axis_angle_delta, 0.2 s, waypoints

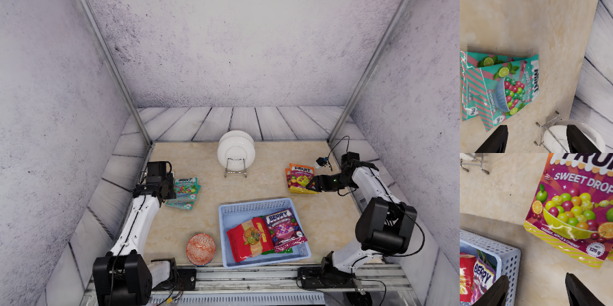R 332 -310 136, 27 51 -81, 24 -86 -46, 56. L 335 328 170, 62 4 -78, 78 5 63, 57. Camera -125 68 900, 66 0 -75, -1 -100 -1

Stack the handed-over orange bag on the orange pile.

right position: 0.7 -2.1 1.3; rotation: -0.87 -0.48 0.06 27.1; gripper: 5.6
left position: 0.0 0.0 0.0; gripper: 5.8
